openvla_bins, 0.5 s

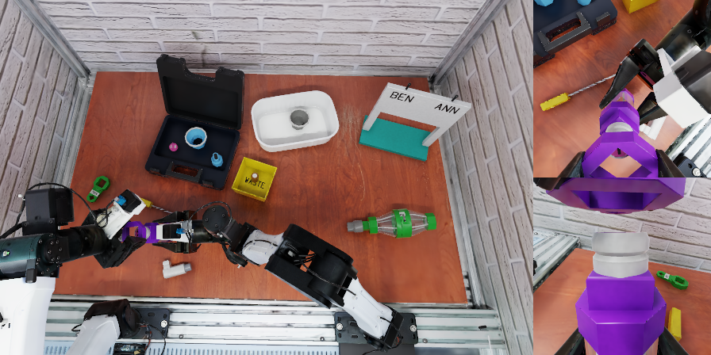R -268 137 815, -99 5 10, -4 -99 16, 46. L -294 121 717, 38 2 93, 71 64 -30, 54. Camera 911, 1 -34 -94

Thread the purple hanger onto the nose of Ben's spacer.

128 128 128 128 128 128 2 130 128 135 132 128 134 39
